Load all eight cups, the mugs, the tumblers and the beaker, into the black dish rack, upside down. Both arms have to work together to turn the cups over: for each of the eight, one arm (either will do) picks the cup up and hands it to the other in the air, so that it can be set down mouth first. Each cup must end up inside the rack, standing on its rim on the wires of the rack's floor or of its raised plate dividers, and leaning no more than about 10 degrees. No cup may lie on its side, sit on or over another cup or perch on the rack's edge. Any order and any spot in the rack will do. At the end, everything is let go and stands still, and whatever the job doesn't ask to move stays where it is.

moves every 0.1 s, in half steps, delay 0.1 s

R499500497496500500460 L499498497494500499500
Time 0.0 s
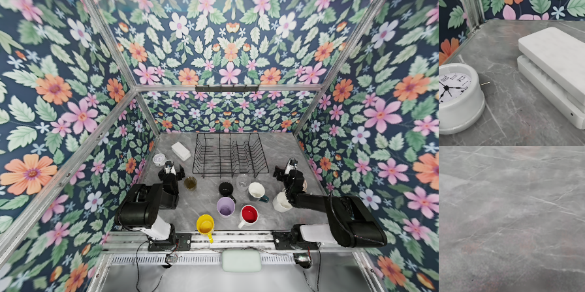C551 R601684355522541589597502475095 L425682358471525592596509528095

R501498494494500499460 L501494494489500499500
R501476494494500499460 L502462495490500498500
R501448498497500501476 L503430499495502498500
R498420505502500501486 L519402507502508486500
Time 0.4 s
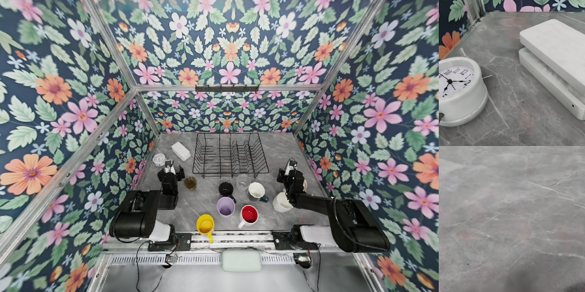C551 R601685353522547586597501474040 L425679356471528591596510528095

R496402514 L533394509507516475500
R485416509500496500500 L548422505503524464500
R475436497491494500500 L559450501502528457500
R460450491484490501500 L565470501501532454500
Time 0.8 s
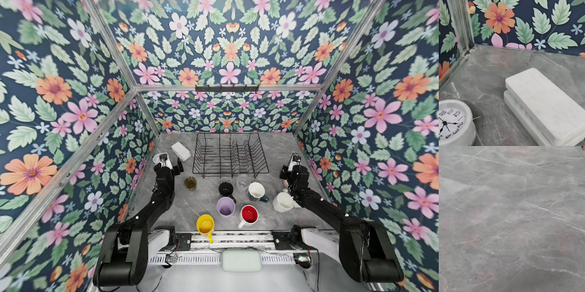C551 R601674353522547585597500475032 L429662357479524595598497522095

R456454486481490502500 L568468500505532452500
R452458480481488502500 L569454503512532450500
R450462475480488504500 L571440504516532450500
R445464471479488503500 L571434504516534450500
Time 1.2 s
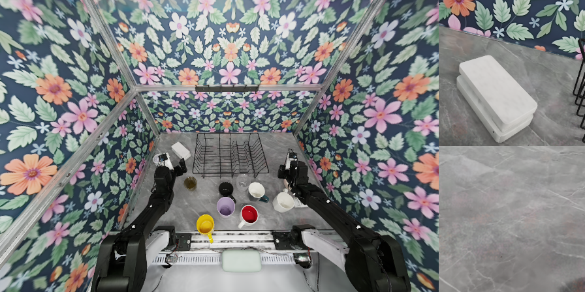C551 R592670350514559580599497484032 L438661356500527596596472508095

R442464469477488503500 L572434500516534450500
R438464467477488503500 L572430498514536449500
R441466464477488503500 L572428496516536450500
R443472461475490502500 L571422493516536450500
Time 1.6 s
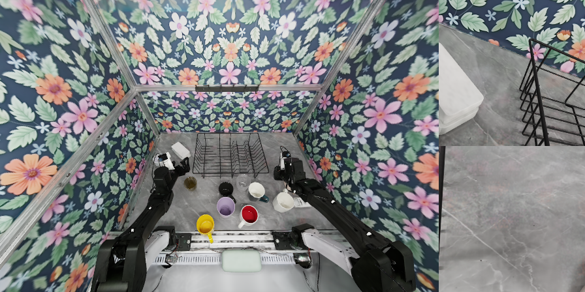C551 R581666344506570571600496496032 L447658355520524595586450495095

R443476461474490504500 L570416490516536450500
R443482461472490503500 L570412486516538450500
R444484459472490503500 L571408484518538451500
R440484457472488503500 L570406481517538453500
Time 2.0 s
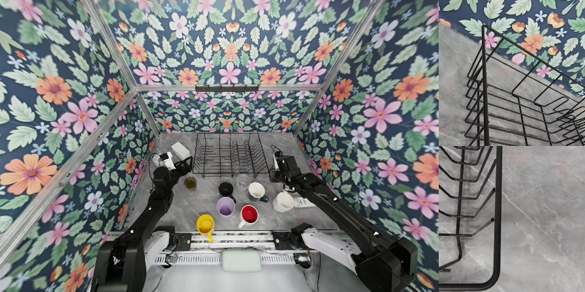C551 R571665337500581559600496505032 L456654353538517591570430484095

R437484456472488503500 L567406478515538452500
R436484453472488505500 L564406474513538453500
R436484453472488505500 L562404471512538455500
R437486451470488504500 L561404468510540454500
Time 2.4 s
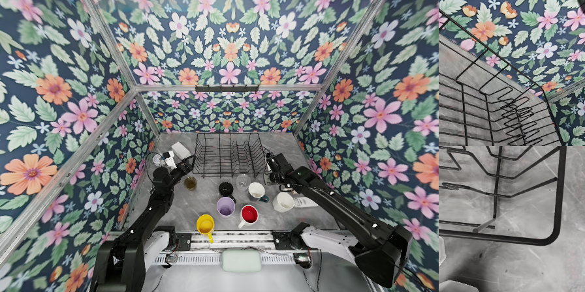C551 R562664331496588547599496514032 L464648350552507585551418476095

R436488449470488504500 L559400468510540454500
R435490446470488504500 L558396465509542456500
R438492448472490503500 L553400465508540459500
R456492462479494503500 L541414473508530468500
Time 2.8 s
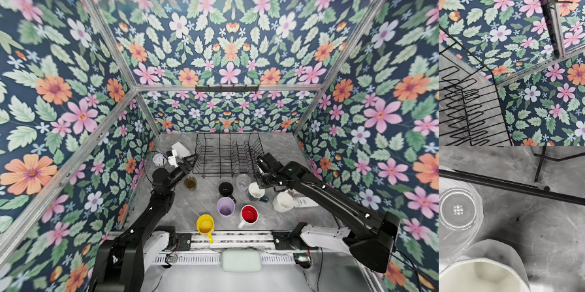C551 R551664323493594532597499524032 L471640346566496575527408471095

R461494471483496503500 L534424474508526473500
R465494475485496504500 L529432476508524477500
R462492478488494503500 L525434479509522480500
R464492483489496504500 L523436480510518483500
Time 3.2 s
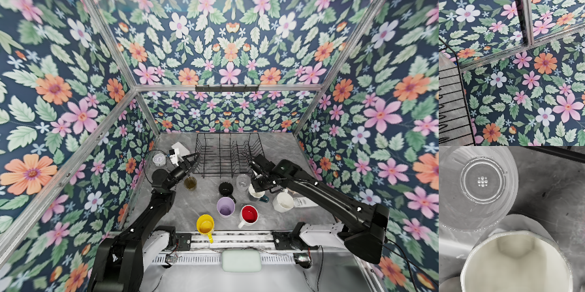C551 R546664318493597522596501528032 L476634343573488567511405471095

R469490486491498505500 L521440483511516485500
R476496491496498505500 L517444486511514490500
R480500495 L515448487510512492500
R481504498498498504500 L514450489510510492500
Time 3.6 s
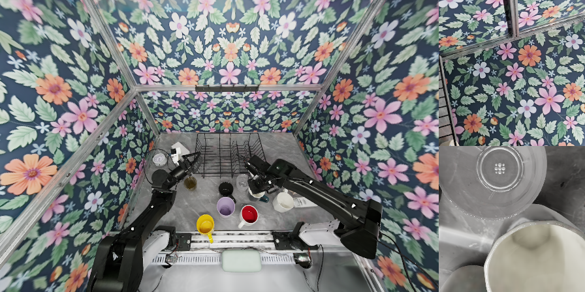C551 R543665315493598517595502530032 L478630341576484563503404472095

R483510499 L514454489510510492500
R482512501 L513454491512508492500
R484508501 L510458493513506495500
R486504502 L507460494512504497500
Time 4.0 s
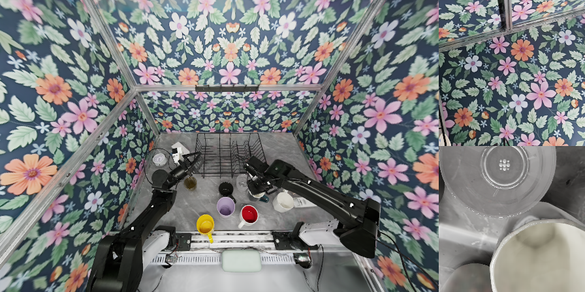C551 R542666314493598516595502531032 L480629340578482560498404473095

R488502503 L504462495514504498500
R488502503 L504464495513502500500
R489502504 L504464495513502500500
R489504504 L504464495513502500500
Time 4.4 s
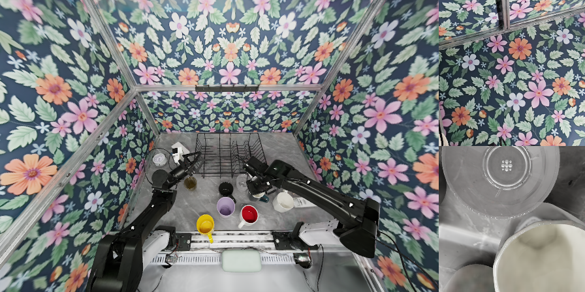C551 R541666315492598516595503531032 L480628340578481559497404473095

R494502504 L504470495512502499500
R497502501 L502480495509502500500
L502490496
L501496498
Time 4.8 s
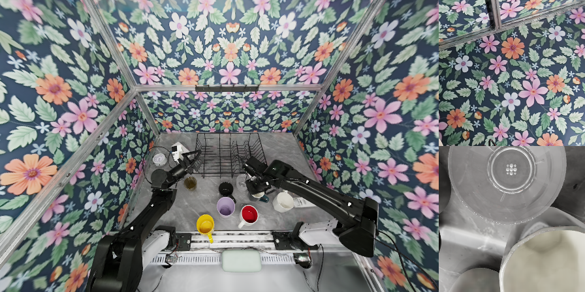C551 R540667315491598516595503531032 L480625339579478557497405468095

hold
hold
hold
hold
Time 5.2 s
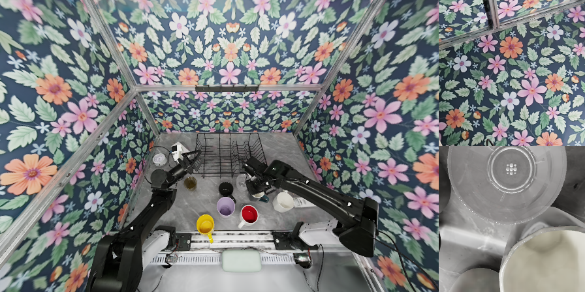C551 R540667315491598516595504531032 L480624339579478557497406467095

R489510504
R479522508503500503500
R477544507
R481560507
R488560508
R491552509
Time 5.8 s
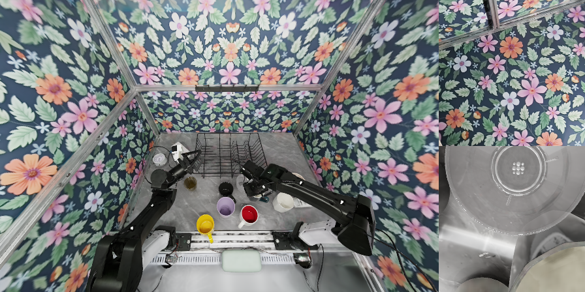C551 R538675314491598515595503531032 L480624339579478557497406467095

R491536509504500502500
R491526509
R494514508502500501483
R498512505500500500483
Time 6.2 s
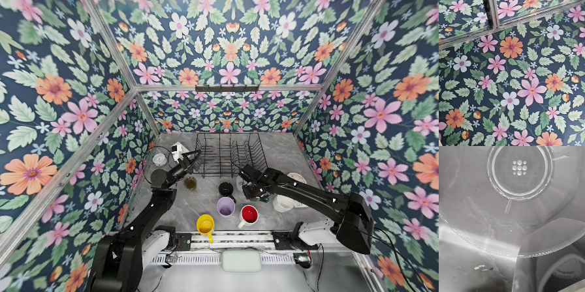C551 R538680314491598516595504531028 L480624339579478557497406467095

R500506504500500500476
R501506503501500498484
R499506502500500500494
R499506502500500500494
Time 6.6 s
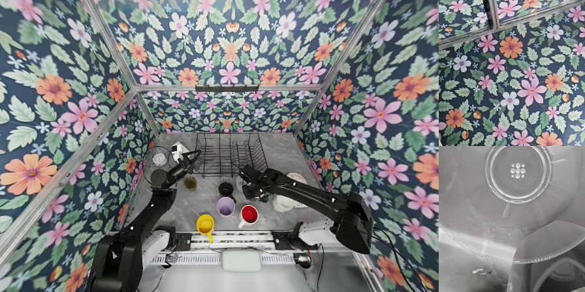C551 R538681315491598517595503531006 L480624339579478557497406467095

R497506501499500502494
R504492495496500498494 L508498510498498499500
R509480489 L515496520
R516454483495500496494 L523492526
R523430478495500496494 L523492531
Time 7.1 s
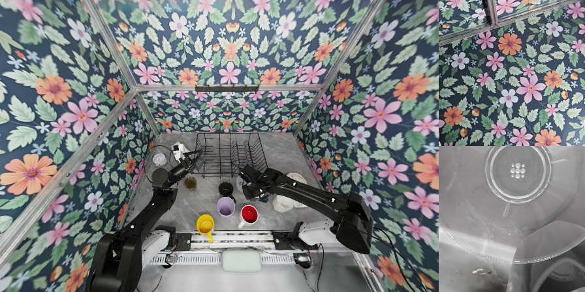C551 R538681314492598515595503531006 L483623340580477555496406467095

R530404474 L515496525
R531386475501502498494 L504502520497494501500
R530400478 L494506517496494500500
R526402477503500503494 L493506515496494500500
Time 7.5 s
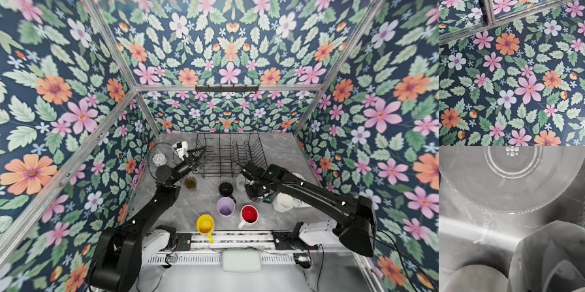C551 R541669311493599513595503531006 L486622341580477555496406466095

R524402476504500506494 L494504513496494500500
R520388476507500510494 L494504513496494500500
R516406483508500510494 L495504511
R509406491511502520494 L497502507
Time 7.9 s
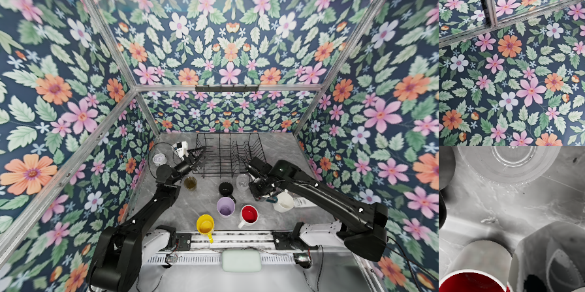C551 R542660309490599513595506531006 L486622342580478556496406467095

R504406495509504528494 L498502504
R497406501510506531494
R484402515514508542495
R475406521515508549494
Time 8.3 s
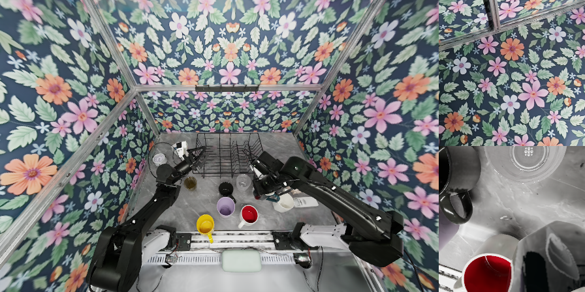C551 R541650308479597515594516530006 L485623343579478557497405468095

R463410534516508556494
R451404546522506563494
R439400556524506568494
R434398558527504572494
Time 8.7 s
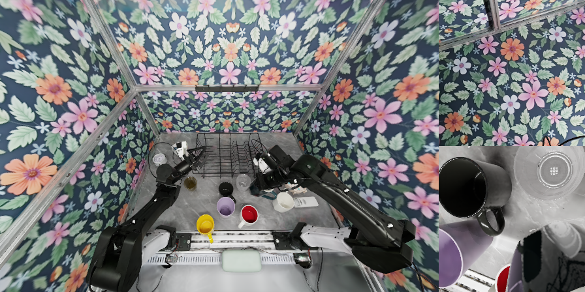C551 R538643312462591518591534524006 L485623343579478557497405468095

R432398561527504572494
R434398562526502573494
R434388567527500576494
R435378569530500578494
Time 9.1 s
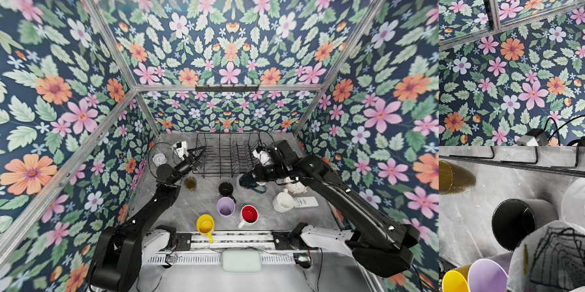C551 R531638321439575524579558519006 L485623343579478557497405468095

R436366568532498579494
R436358568534496579495
R452370548533494563495
R454370552533492563495
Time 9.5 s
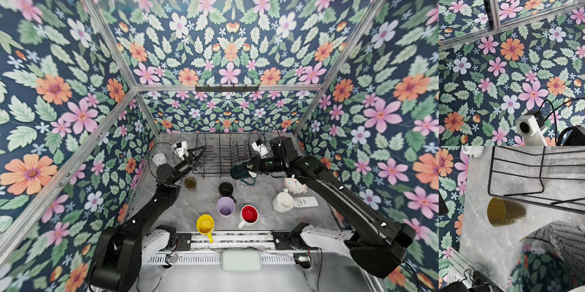C551 R525631330422555530562577518006 L485623343579478557497405468095

R455370554532492565494
R457368564532490570495
R458362567535490573494
R461354561537488572494
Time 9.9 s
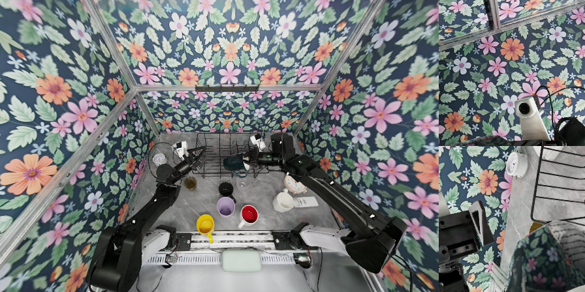C551 R520627338413539531546587517006 L485623343579478557497405468095

R471362535540488558495
R478360525541488554495
R486368511539490544495
R486380516537490543495
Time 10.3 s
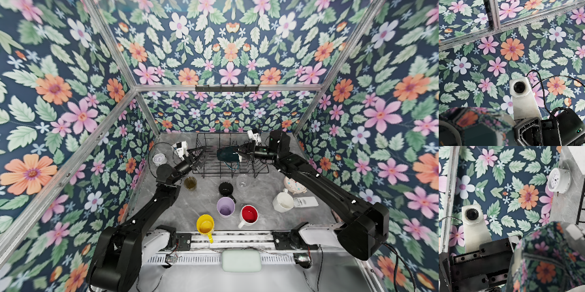C551 R515620346406518530524595519006 L485623343579478557497405468095

R485394518536492541495
R487402518534494540495
R492404512534496536495
R496404505534496531495
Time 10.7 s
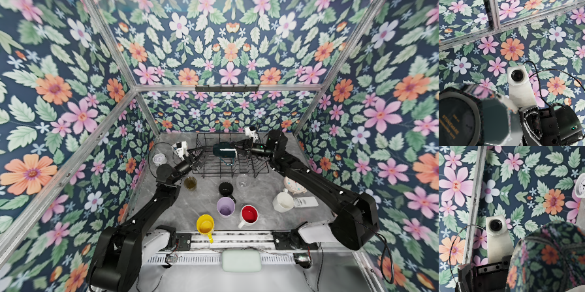C551 R512620350404508528514597518006 L485623343579478557497405468095

R498404499536496527495
R498410499535498525495
R498418499532498521495
R499426502530500520495
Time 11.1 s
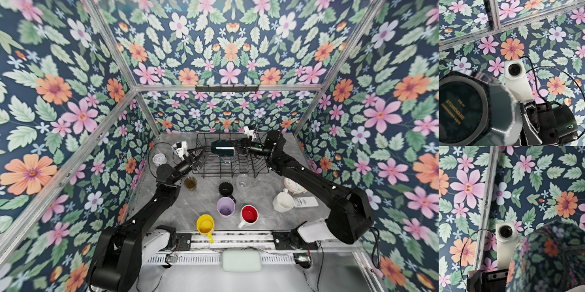C551 R510619352404503527508598519006 L485623343579478557497405468095

R503424499531500519495
R504420495532500517495
R506416492534500518495
R506416492534500518495
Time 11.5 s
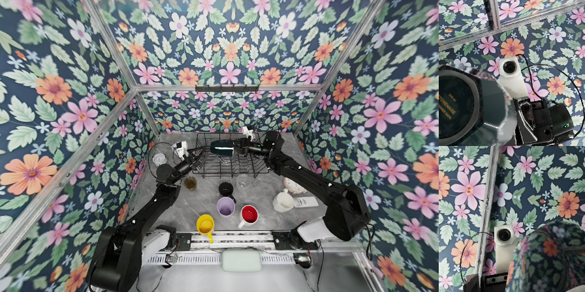C551 R510620353404502527507598518006 L485623343579478557497405468095

R506416492534502518495
R506420492533502515495
R506426492531502514495
R506432492527500512495
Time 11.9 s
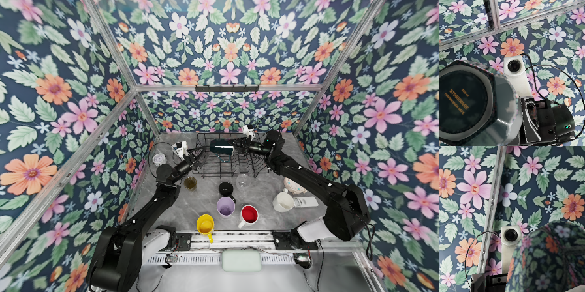C551 R510617353404499527505598521006 L485623343579478557497405468095

R506436492524500511495
R506444492520500509495
R505454494516502507495
R505468494511502505495
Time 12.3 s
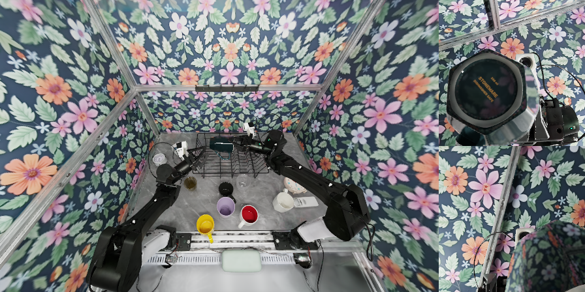C551 R510613353404493526501596528006 L485623343579478557497405468095

R503480497505502502495
R502492501
R500502504
R500508504
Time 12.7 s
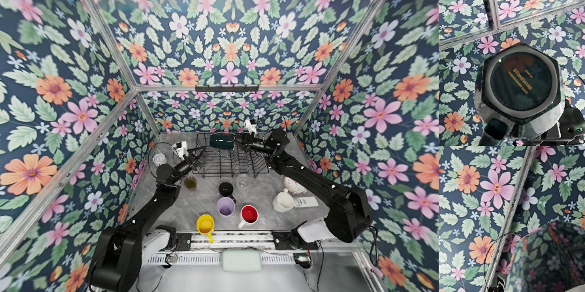C551 R510608352404490526499594533006 L485623343579478557497405468095

R500510504
R500510504
R500510504
R500510504
R500508504
R501508503
R499510502
R499508502
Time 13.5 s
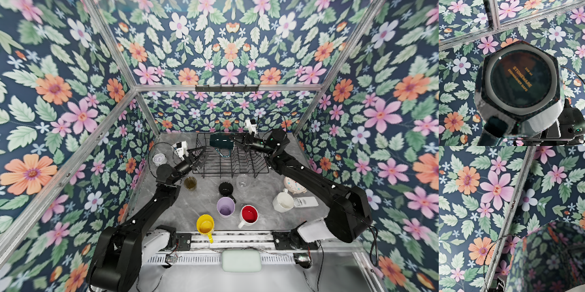C551 R510608352404490526499594533006 L485623343579478557497405468095

R500508500
R500508500 L512494508503502499500
R500506500 L522486514503504497500
R500506500 L536482527
R500504500 L545486536499502497500
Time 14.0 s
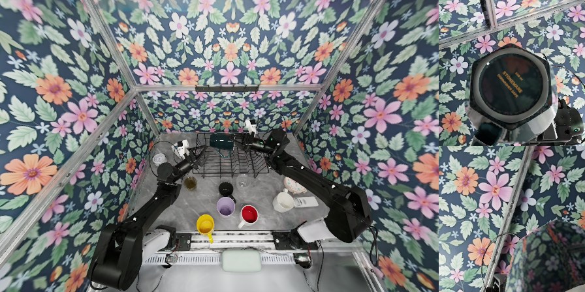C551 R510609352404490526499595532006 L488621344580477555496406467095

R500504500 L545488540
R500504500 L537492543
R500504500 L526498538496494500500
R498504499 L519504535496494500500
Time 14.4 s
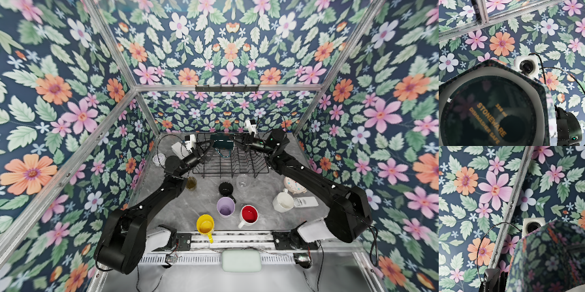C551 R510609352404490527500595532006 L495617348582475552494406465095

R498504499 L517506530495494502500
R499504497 L517504525496496500500
R499506497 L516502523
R499506497 L510502518
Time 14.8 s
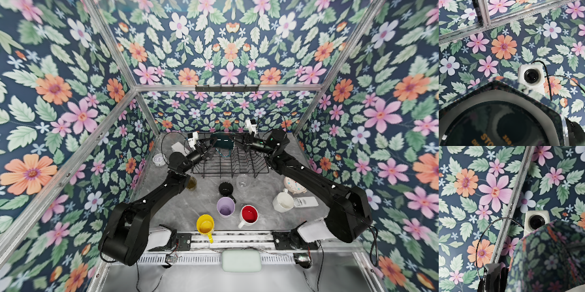C551 R511608353404490527500595533006 L498617352581476553494406466095

R499506497 L510502518
R499504497 L510500516
R499504497 L512500517
R499504497 L509500513
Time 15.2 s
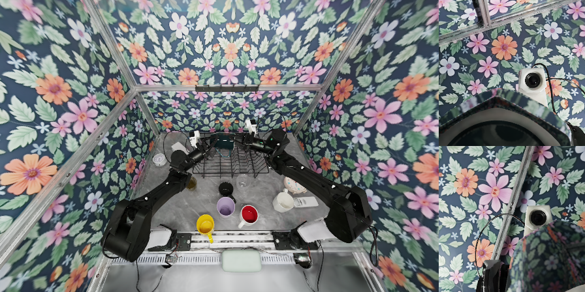C551 R511609352404490527500595532006 L500617353581476553494406467095

L508500512
L504498511
L505498509
L503498508
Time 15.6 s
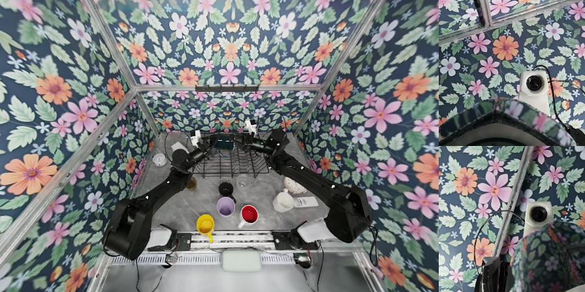C551 R511609352404491527500595532006 L500617354581477553494406468095

L501498507
L501498507
L501498507
L502498505
L500498504
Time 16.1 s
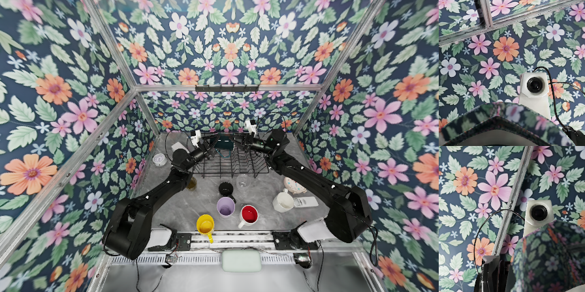C551 R510609352404491527500595532006 L501617355581477554494406468095

hold
hold
hold
hold
L500500500500500500460
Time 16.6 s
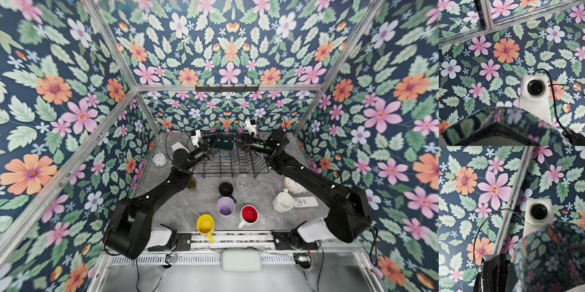C551 R510609352404491527500595532006 L501616355581477554495406468095

L500500500500500500460
R500504504 L498490495505502498460
R500504504 L498490495505500498460
R500504504 L498490495505500498460
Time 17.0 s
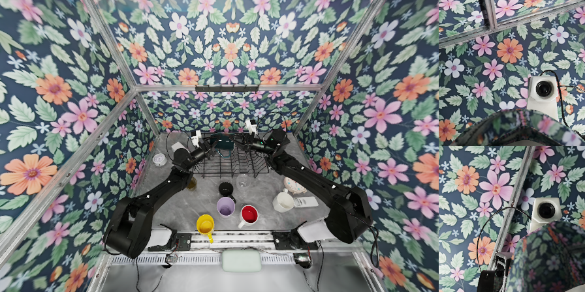C551 R511608352404490526499594533006 L501618356581478555495405469077

R498504504498500499527 L498490495
R498504504498500499527 L497490497
R498504504498500499519 L497490497
R500504504 L498490495
